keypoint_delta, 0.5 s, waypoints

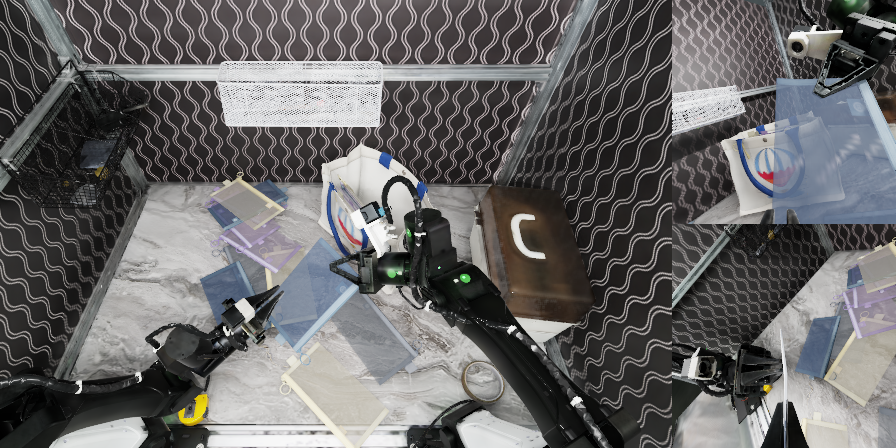R 4 588 376, -90 35 26, 44 60 67, 2. L -117 666 362, 71 -14 69, 69 28 -66, 10. Camera 885, 0 78 63, 100 0 0

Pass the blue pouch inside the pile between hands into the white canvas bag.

R500499501502502503498496497 L500499500518505482487493513
